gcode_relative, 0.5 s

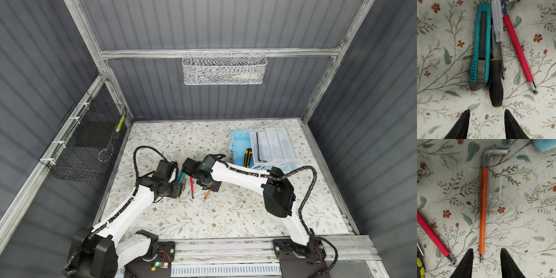R 258 47 84, 28 -10 -95, -41 -91 -2, 28. L 237 228 82, 37 -9 -93, -25 -97 0, 37. Camera -122 54 884, 63 0 -77, -2 -100 -2

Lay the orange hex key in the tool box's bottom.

T1 G91 G1 X-5.5 Y14.7 Z-10.1 A0.2 B-0.3 C-0.9 S28.9
T2 G91 G1 X0.7 Y-1.1 Z1.0 A-0.1 B-0.2 C-0.2 S36.2
